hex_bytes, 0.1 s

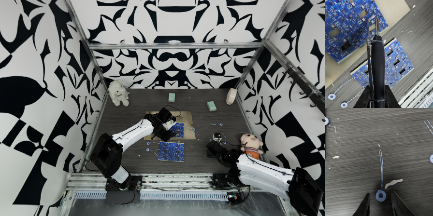R 323 872 320, 6 81 58, 99 0 -10, 33. L 29 781 358, 36 93 6, 73 -23 -64, 18. Camera 900, 0 80 60, 100 0 0

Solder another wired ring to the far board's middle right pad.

7E77FE821800800800A0F800800800800800800FFF
